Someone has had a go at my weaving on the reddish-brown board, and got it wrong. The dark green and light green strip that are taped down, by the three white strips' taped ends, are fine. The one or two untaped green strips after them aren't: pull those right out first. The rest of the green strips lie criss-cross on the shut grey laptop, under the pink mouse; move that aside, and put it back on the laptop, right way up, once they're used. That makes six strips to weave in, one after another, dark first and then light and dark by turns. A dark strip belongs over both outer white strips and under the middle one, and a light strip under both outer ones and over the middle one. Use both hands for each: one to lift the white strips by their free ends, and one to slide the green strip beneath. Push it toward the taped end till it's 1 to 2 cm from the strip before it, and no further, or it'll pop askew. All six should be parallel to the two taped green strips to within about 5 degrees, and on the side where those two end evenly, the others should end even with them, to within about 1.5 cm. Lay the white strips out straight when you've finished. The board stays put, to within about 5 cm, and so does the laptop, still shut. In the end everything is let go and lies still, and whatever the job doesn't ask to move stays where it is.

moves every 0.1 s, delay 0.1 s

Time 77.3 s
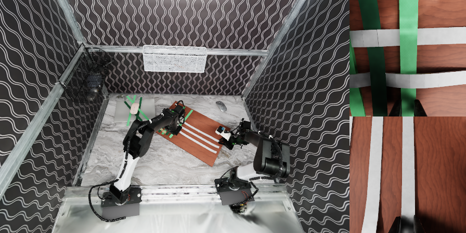C553 R580717360453582532556499583014 L505718375511598516583500444014

R497501496 L498501498
R497501496 L499501498
R497501496
R497500497
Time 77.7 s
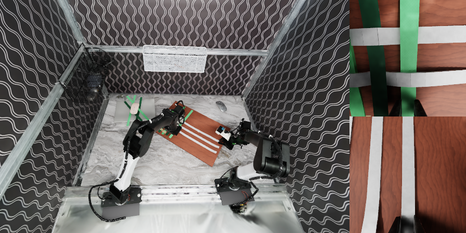C553 R580717360453582532556499583014 L504718375511598516583500444014

R497500497
R498500497
R498500497
R498500497
R498500497
R499500498
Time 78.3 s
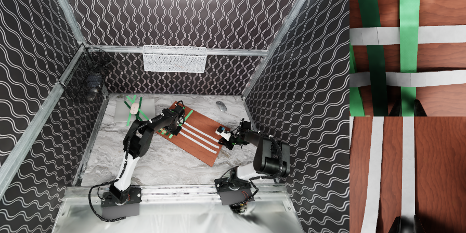C553 R580717359452582532555500583014 L504718375511598516583500444014

hold
hold
hold
hold
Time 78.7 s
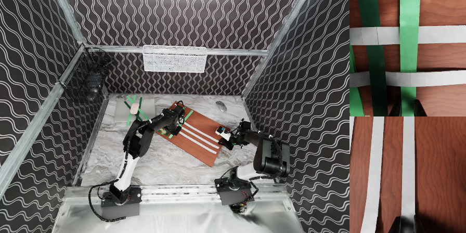C553 R580717359452582531555500584014 L504718374510598515583500444014

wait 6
R500500500500500500521 L500499501500500499514
R500500500500500500521 L500499501500500499510
R501500502500501499513 L500499501500500499506
R502500504
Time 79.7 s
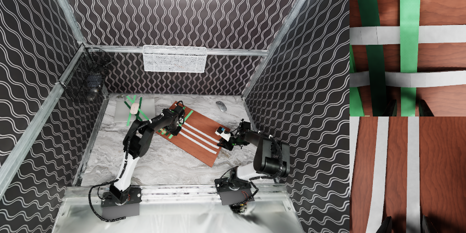C553 R579717358451582529555503584034 L504718374510598515583500444025

R503500505
R504500505
R503500504
R503500503 L500490501
